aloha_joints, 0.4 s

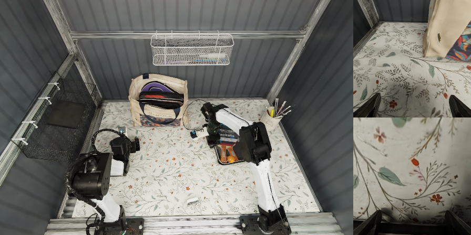R joints 22 137 112 -66 -2 -76, 421 -128 15, -3 3 -100, 99 13 -2, 85. L joints 0 98 27 46 -7 0, 409 326 62, 89 12 -43, 11 -99 -5, 91. Camera -118 63 893, 63 -1 -78, -2 -100 -1
[0.005, 1.713, 0.463, 0.800, -0.115, 0.001, 1.00, 0.391, 2.387, 1.953, -1.145, -0.032, -1.322, 0.93]

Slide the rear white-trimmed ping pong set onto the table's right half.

[0.005, 1.713, 0.463, 0.800, -0.115, 0.001, 1.00, 0.193, 2.302, 1.815, -1.092, -0.001, -1.146, 0.93]
